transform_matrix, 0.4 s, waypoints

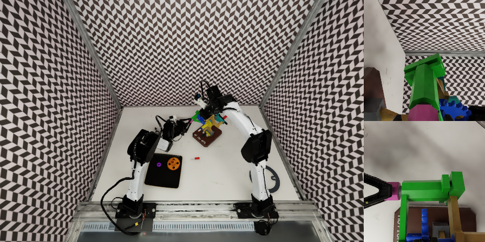R 487 -53 191, 39 38 -84, 70 -71 1, 5. L 488 20 121, 67 -74 -2, 2 -1 100, 34. Camera -120 56 881, 63 1 -78, 0 -100 -2
right matrix: 0.594 0.702 0.393 0.487 0.593 -0.712 0.377 -0.053 0.544 0.009 -0.839 0.191; gripper: 0.005
left matrix: 0.739 0.021 0.673 0.488 0.673 -0.013 -0.739 0.020 -0.007 1.000 -0.024 0.121; gripper: 0.034

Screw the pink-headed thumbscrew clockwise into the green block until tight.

right matrix: 0.588 0.702 0.401 0.489 0.590 -0.712 0.381 -0.053 0.553 0.013 -0.833 0.192; gripper: 0.000
left matrix: 0.739 0.023 0.674 0.488 0.674 -0.013 -0.739 0.020 -0.008 1.000 -0.025 0.120; gripper: 0.025
